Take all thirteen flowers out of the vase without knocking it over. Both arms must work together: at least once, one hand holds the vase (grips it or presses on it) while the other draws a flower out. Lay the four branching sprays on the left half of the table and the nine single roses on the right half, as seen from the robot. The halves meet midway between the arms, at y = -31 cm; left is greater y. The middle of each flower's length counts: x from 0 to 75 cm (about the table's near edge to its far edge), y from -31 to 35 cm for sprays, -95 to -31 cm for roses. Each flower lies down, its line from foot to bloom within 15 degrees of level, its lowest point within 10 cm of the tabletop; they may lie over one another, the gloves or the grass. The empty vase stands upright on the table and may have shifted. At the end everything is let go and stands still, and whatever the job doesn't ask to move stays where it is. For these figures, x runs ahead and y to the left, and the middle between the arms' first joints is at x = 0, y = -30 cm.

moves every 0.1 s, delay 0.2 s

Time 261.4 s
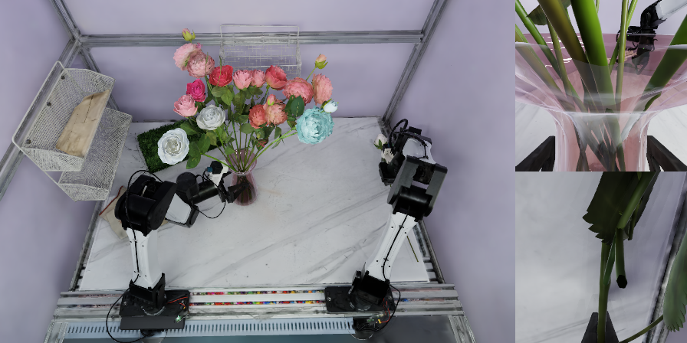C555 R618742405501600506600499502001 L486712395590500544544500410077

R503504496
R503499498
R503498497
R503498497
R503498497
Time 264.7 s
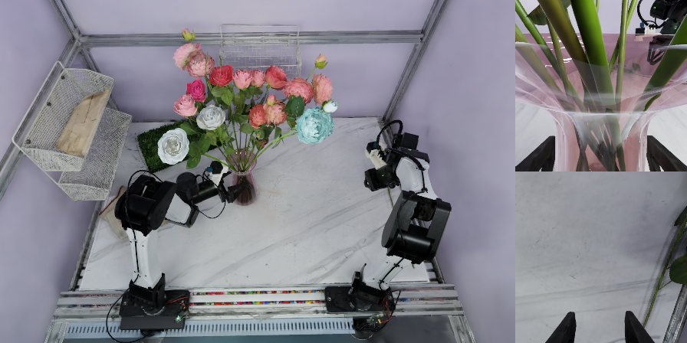C555 R592718391488592537596501530040 L486712395590500544544500410077

R454477498521490503500
R468480502517494503500
R468480502517494504500
R465480501518494504500
R456480495519492505500
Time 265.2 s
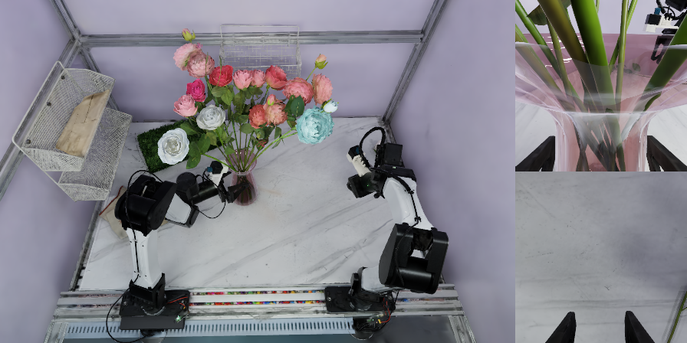C555 R578713388481584551591496541040 L486712395590500544544500410077

R467480498517494505500
R468477501518495505500
R465478501518495505500
R456478496519492505500
R470479499516496504500
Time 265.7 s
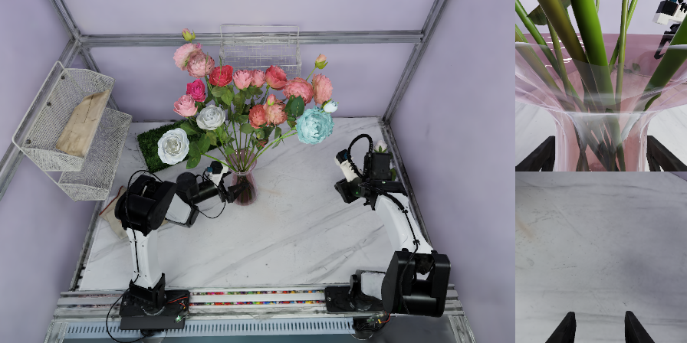C555 R563710385472576559586493550040 L486712395590500544544500410077

R473477501517497504500
R470477501517497504500
R461477497519494505500
R472478500517497505500
R474476502517498505500
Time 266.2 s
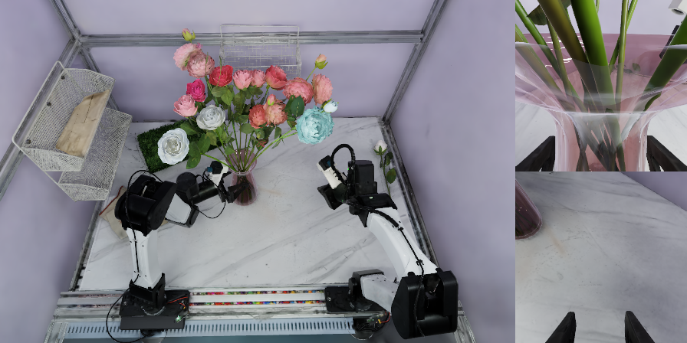C555 R548706381463567565580488559040 L486712395590500544544500410077

R470473502518497505500
R461471498520495506500
R460469497522494507500
R461467499522495508500
R462465500522495508500
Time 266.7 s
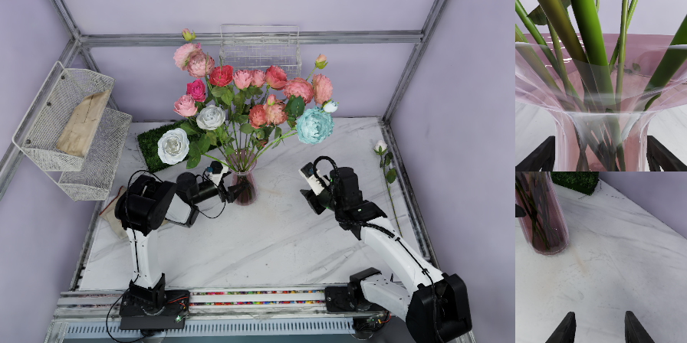C555 R534702377453556568573481566040 L486712395590500544544500410077

R461462501523495508500
R461463501522495508500
R463466501521495508500
R463465501521495508500
R462462501522494508500
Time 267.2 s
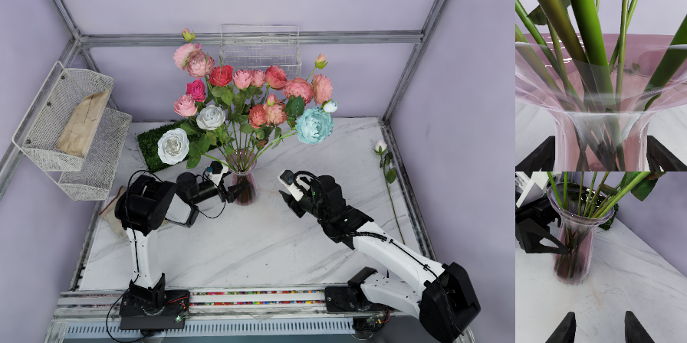C555 R517695375443541571565471570040 L486712395590500544544500410077

R463461501522494508500
R462456502523493509500
R461450503524493510500
R461446503525493511500
R464445504524493512500
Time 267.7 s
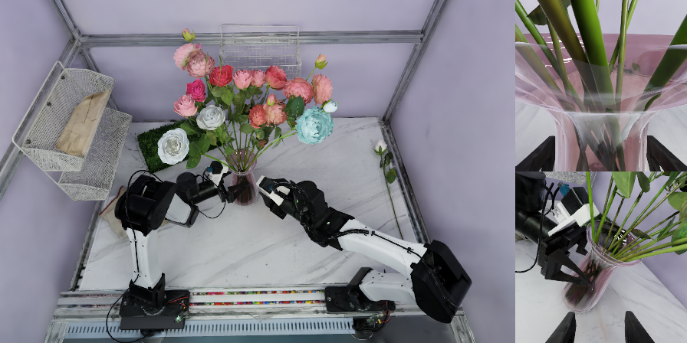C555 R500692373433529568555458572040 L486712395590500544544500410077

R469449504522494512500
R474452505519495511500
R478455502517495511500
R484459500514496510500
R487464499512496510500
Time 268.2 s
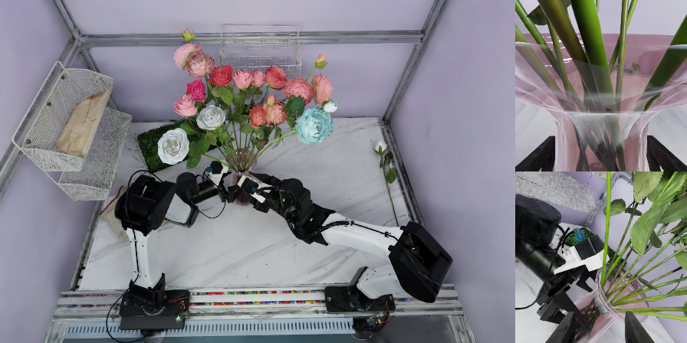C555 R490685376428517567552449569040 L486712395590500544544500410077

R488467500511496509500
R488469500510496509500
R488470500510496509500
R489469500510497509500
R489469500510497509500
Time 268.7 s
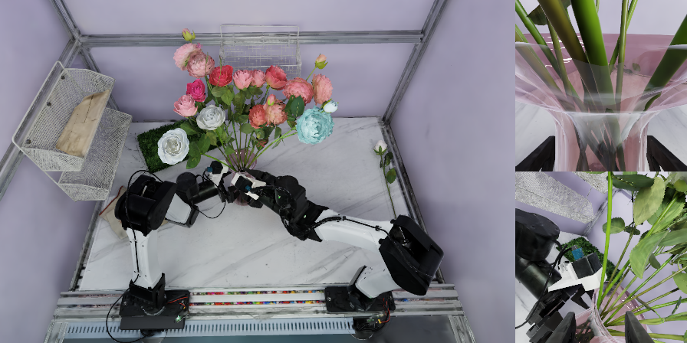C555 R485683377425512566550446567040 L486712395590500544544500410077

R490469499509497509500
R493470497508497508500
R495472496507497508500
R497473496507498508500
R497474496506498508500
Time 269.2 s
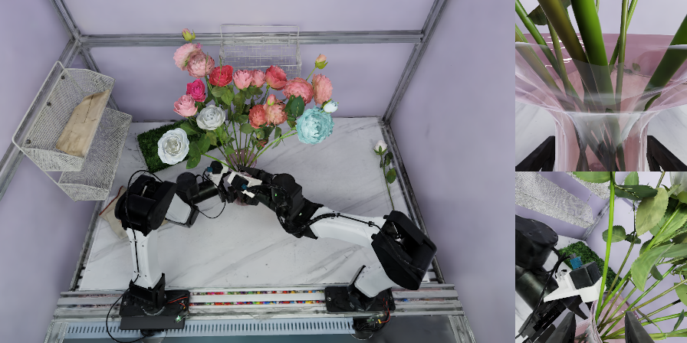C555 R483682378425510565550444566040 L486712395590500544544500410077

R498474496506498508500
R498474496506498508500
R498476496506499507500
R499480497505499506500
R500485498503500504500
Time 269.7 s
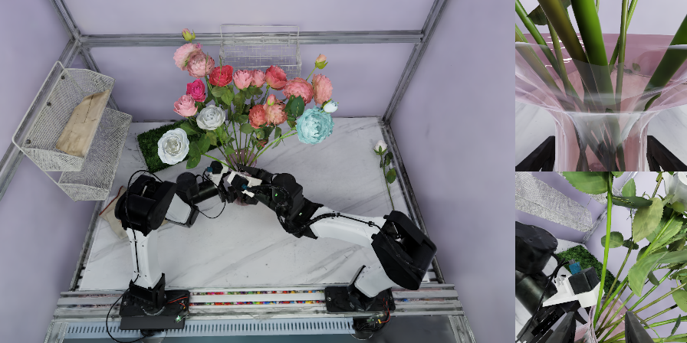C555 R482679378423506564550444566040 L486712395590500544544500410077

R502490499502500503500
R502494499
R502497499
hold
R501502500
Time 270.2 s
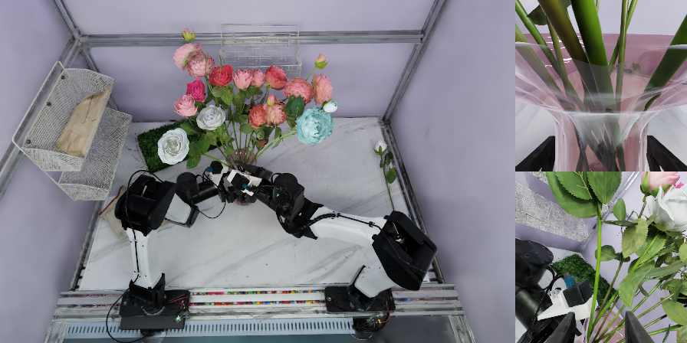C555 R482675377423501564552444564040 L486712395590500544544500410077

R501503500
R501504500
R501504500
R500504500
R501504500
R500504500
R500504500
R490496499497500499500
R479489499496500500500
R467486507496500500500
R461491518496501501500
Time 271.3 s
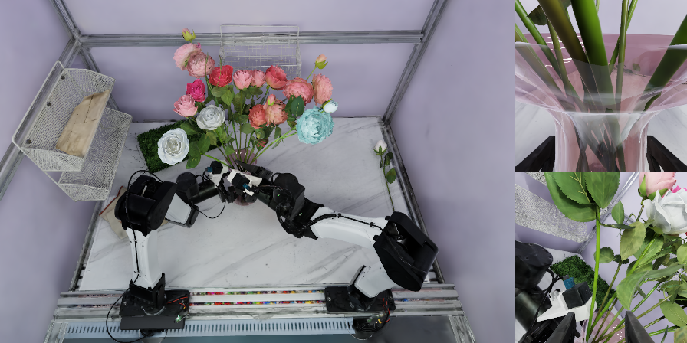C555 R480673376422501562551444565040 L486712395590500544544500410077

R469507523495503498500
R473518524494503496500
R475515522495503497500
R477508520497502498500
R481507517497502499500
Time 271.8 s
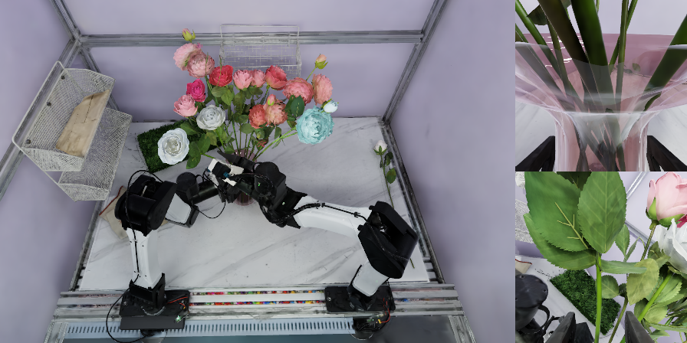C555 R468669382421500562552446566040 L486712395590500544544500410077

R488509511497502498500
R492509508498502498500
R495510506498502498480
R495510506498502498480
R495510506498502498489
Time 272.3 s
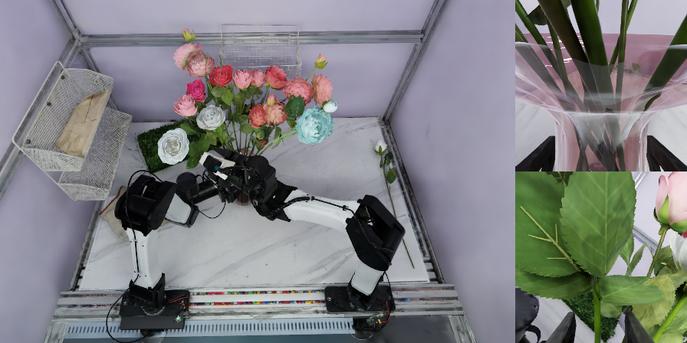C555 R464669385422501562552446566032 L486712395590500544544500410077

R495510506498502498500
R497509505498502499500
R498506502
R499501500499500500480
R499499500500500500480
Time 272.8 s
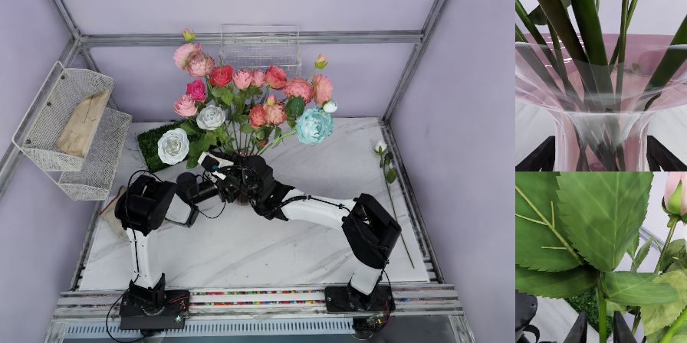C555 R463671387423503564553447566014 L486712395590500544544500410077

R500498500500500500494
R499501498
R499500498
hold
R497490497
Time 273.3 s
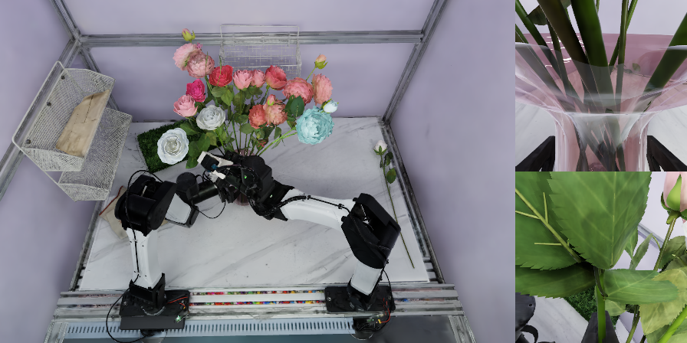C555 R463671387424503564553447566001 L486712395590500544544500410077

R494479495
R492462490502499502500
R493450485503499504500
R499442479505500506500
R506432473507500509500
R512425467509500512500
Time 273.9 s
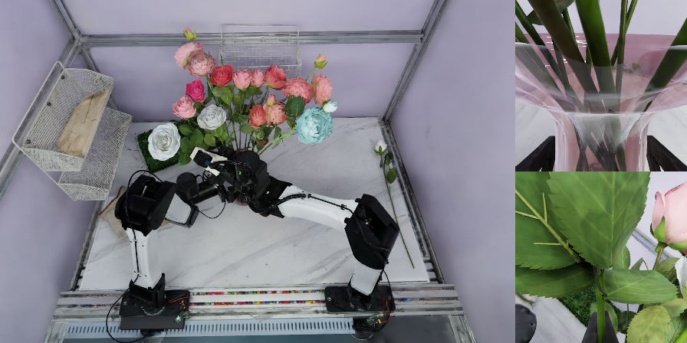C555 R459660384423502564553446565001 L486712395590500544544500410077

R516421464509500513500
R514421466508501512500
R511423469506501510500
R507427474504501507500
R506433478502502504500
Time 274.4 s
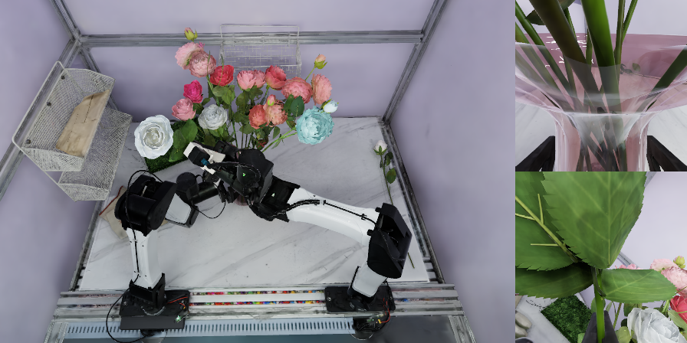C555 R460637372422488562558446562001 L486712395590500544544500410077

R506443483
R504454488499503499500
R501481496499503496500
R497505503498503493500
R495520506498503492500
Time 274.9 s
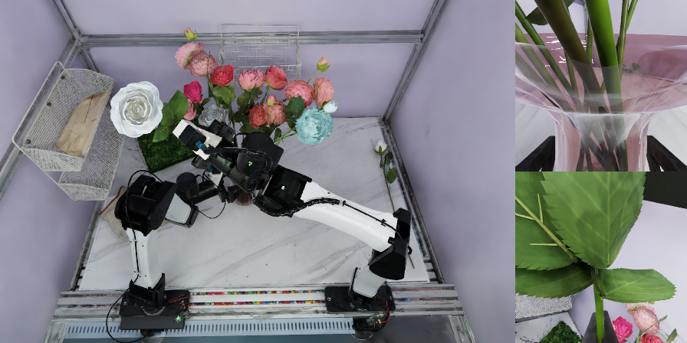C555 R461608363423476560562451561001 L486712395590500544544500410077

R496517506498503493500
R499510504499503496500
R501504503500503498500
R502501502
hold
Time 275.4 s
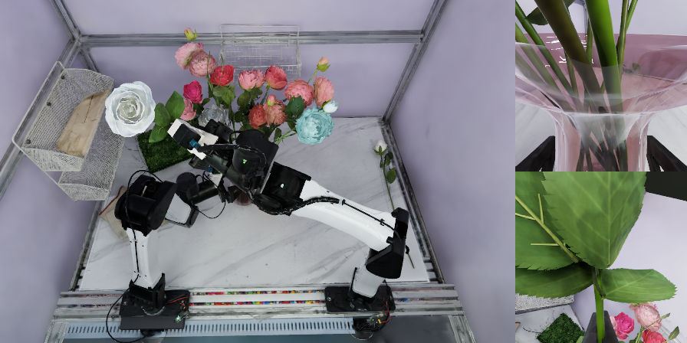C555 R460613364423484562560448561001 L486712395590500544544500410077

hold
hold
hold
hold
R504505496495501497500
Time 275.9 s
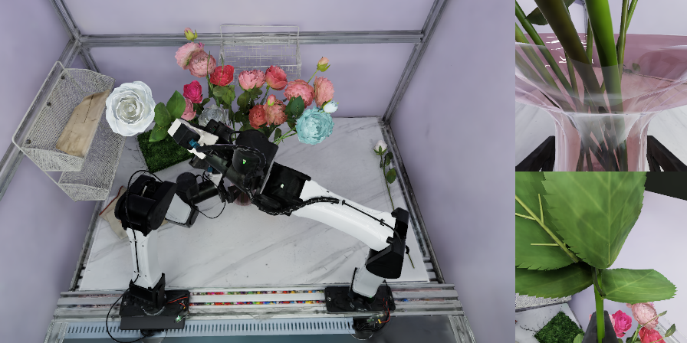C555 R460613364424484563561448560001 L486712395590500544544500410077

R509509492490503493500
R518520488488502490500
R529523486487502489500
R535525488488502490500
R538527488489502490500
R535531487489501489500
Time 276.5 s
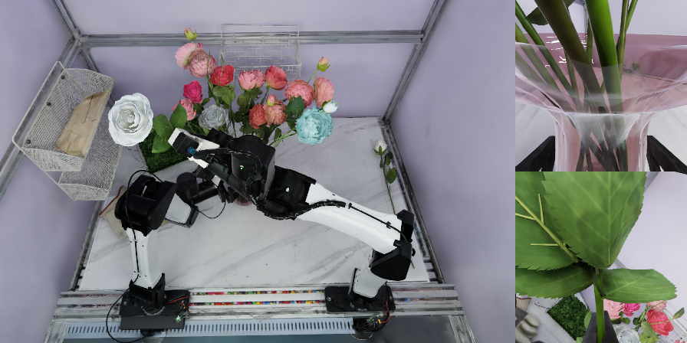C555 R466622360424502565554446565001 L486712395590500544544500410077

R534537488489500488500
R524529491491500491500
R525529491491500492500
R527529491491500492500
R533535490490500490500
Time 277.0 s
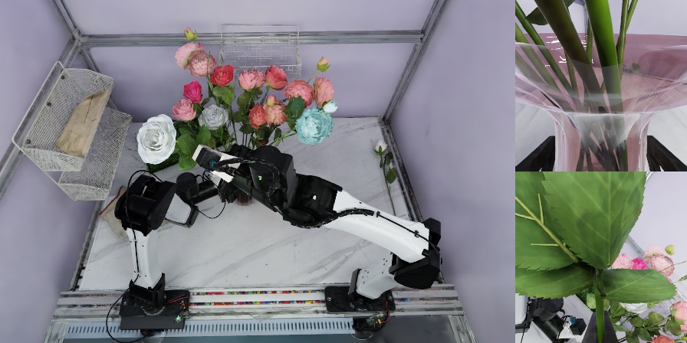C555 R476634357426519565547446570001 L486712395590500544544500410077

R527523492492500494500
R528523492492500494500
R528527492491500493500
R533535492490501491500
R527526494491501493500
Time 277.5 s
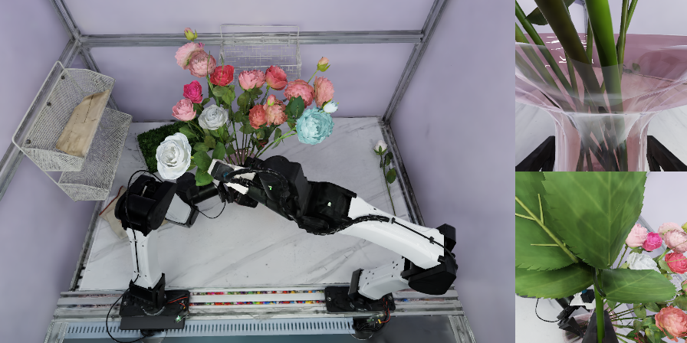C555 R484643354429532563542446573001 L486712395590500544544500410077

R527527494491501494500
R529529494490501493500
R534536494489501491500
R527526494491501494500
R527526494490501494500
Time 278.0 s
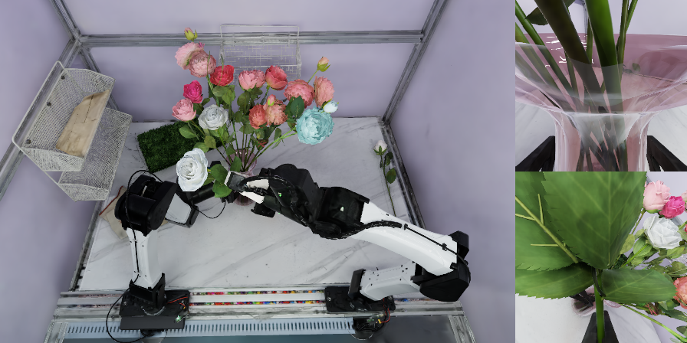C555 R494655352435545561537448577001 L486712395590500544544500410077

R529529494489501494500
R534535495488502492500
R527527494490502494500
R527526494490502495500
R529529495489502494500
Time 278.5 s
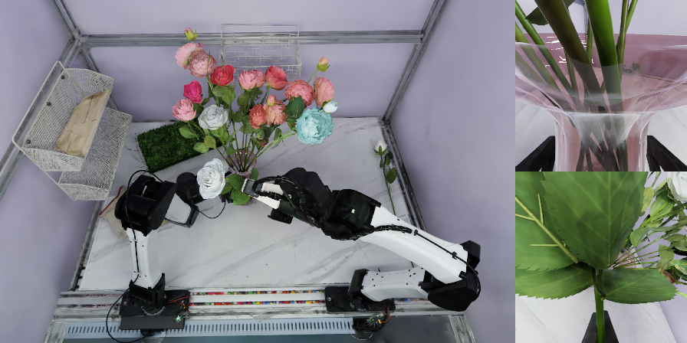C555 R505665352443557558534452581001 L486712395590500544544500410077

R535535496487503493500
R527526495490502495500
R526526494489501495500
R529528495489502494500
R535533496488502493500
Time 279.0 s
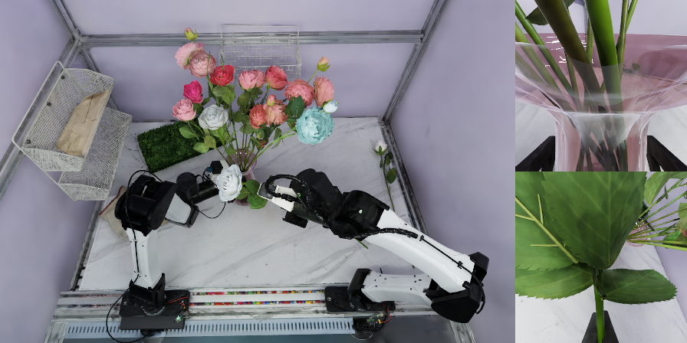C555 R516676353451568554535459584001 L486712395590500544544500410077

R527526495490501494500
R526525495490501495500
R527526497489501496500
R534532498487503495500
R526524496489501496500
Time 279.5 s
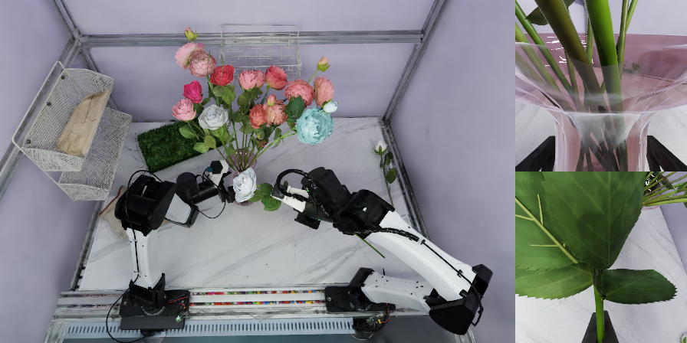C555 R526685355459576550538464585001 L486712395590500544544500410077

R524522495489500497500
R526523497489501497500
R532529500487504496500
R533530501487504496500
R531530502486504497500
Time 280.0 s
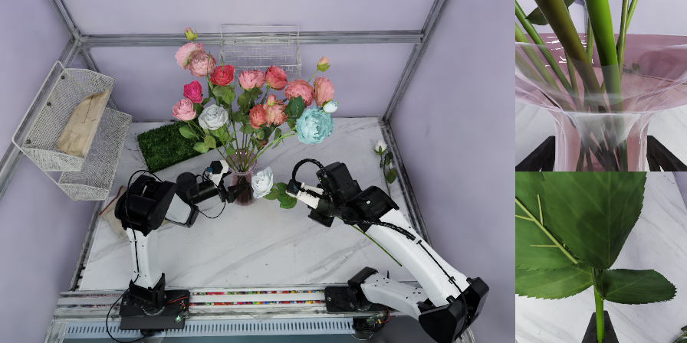C555 R540695359470584544545472585001 L486712395590500544544500410077

R531529503486504498500
R530528505486505498500
R530527506487505499500
R530526507487506500500
R519519502490504501500
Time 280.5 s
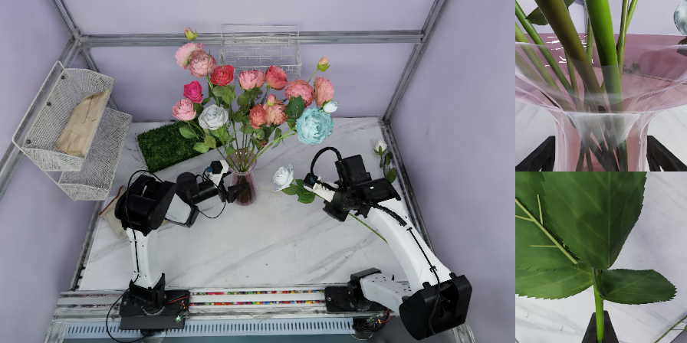C555 R554704365480591536554479582001 L486712395590500544544500410077

R518517504491504502500
R520516508492506502500
R528518514491510502500
R520512511494507503500
R519508515496507503500
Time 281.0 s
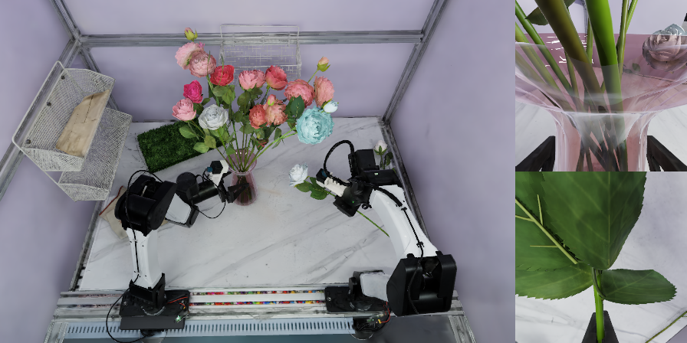C555 R565713370486595527563488577001 L486712395590500544544500410077

R521505519497509503500
R526508524495512503500
R520507517496509503500
R520507517496510503500
R523506519497513503500
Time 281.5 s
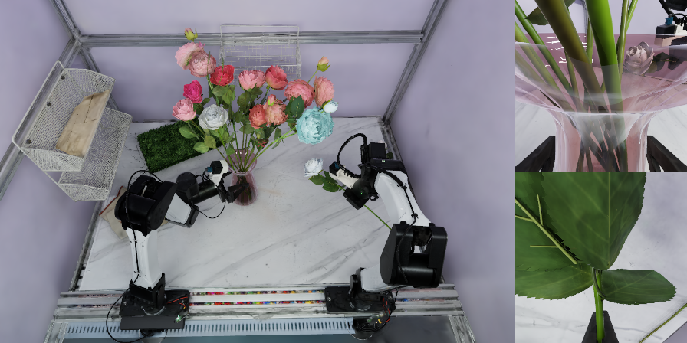C555 R576718378489597522573492568001 L486712395590500544544500410077

R528509525496516503500
R521507517497513502500
R521507517497514502500
R523507519497515502500
R528509524496518503500
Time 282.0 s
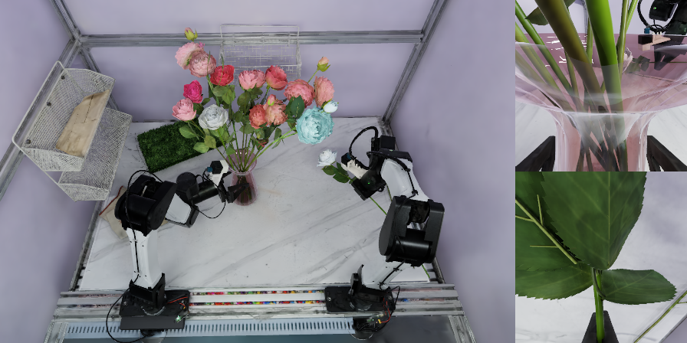C555 R585723387492597521582495557001 L486712395590500544544500410077

R531514525496520503500
R530515524497521503500
R527514523497520502500
R527516523498520502500
R526518523499520502500
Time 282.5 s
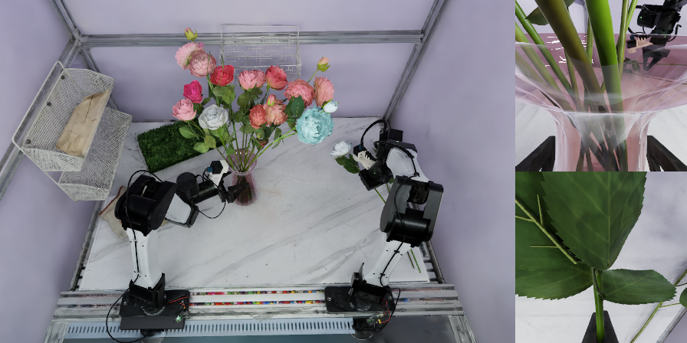C555 R596728397495598519592496540001 L486712395590500544544500410077

R524520520499519502500
R516513512499514502500
R512513508499512502500
R509512506499510502500
R510514506499509502500
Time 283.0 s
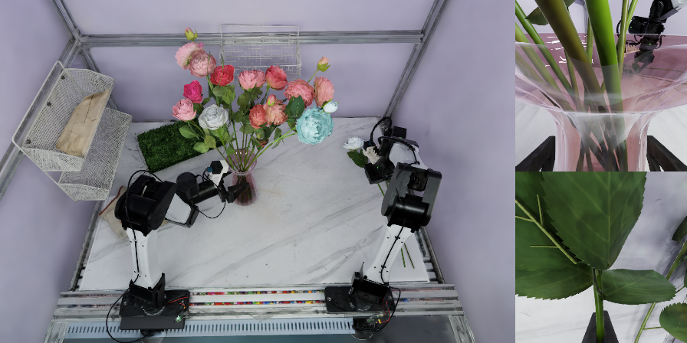C555 R603736405499598520597496522001 L486712395590500544544500410077

R509515505498508502500
R508512503498507502500
R506509502499506502500
R505508500499505502500
R504509499498505502500
